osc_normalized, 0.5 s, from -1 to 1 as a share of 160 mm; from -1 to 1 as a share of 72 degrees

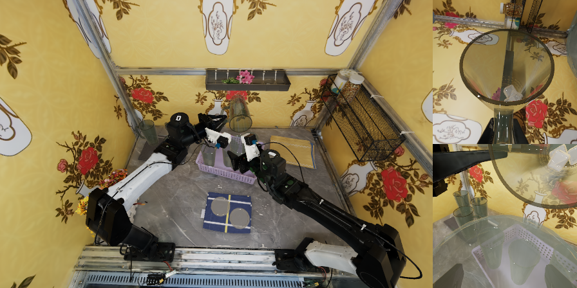R 326 -40 307, 80 56 -20, 57 -82 0, 80. L 395 22 400, 60 -80 1, -8 -8 -99, 13. Camera -120 16 883, 63 4 -78, 6 -100 -1

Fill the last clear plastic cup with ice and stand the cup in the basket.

[0.000, 0.000, 0.000, 0.000, 0.000, 0.000, -0.76, -0.046, -0.006, 0.005, 0.013, -0.118, -0.003, 1.00]
